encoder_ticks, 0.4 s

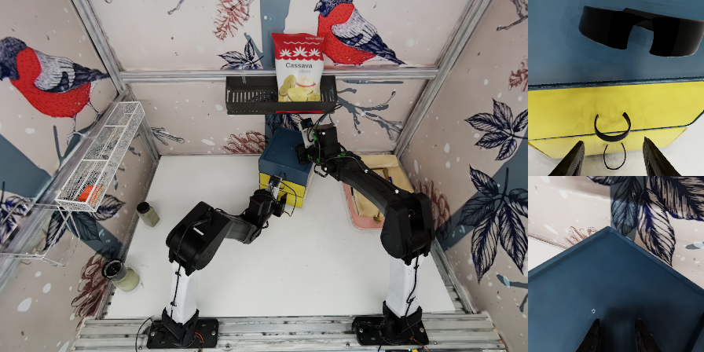R joints 24 116 101 -16 1 0, 551 -75 235, 80 32 -51, 37 -93 -1, 33. L joints -35 116 55 43 -6 -3, 445 6 99, 83 -46 -33, -48 -88 1, 51. Camera -125 66 884, 64 0 -77, -1 -100 0
2321,3368,3200,1871,2062,2049,33,1647,3369,2671,2540,1981,2016,51

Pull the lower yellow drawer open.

2322,3372,3186,1827,2058,2040,33,1648,3332,2552,2612,2001,2029,52
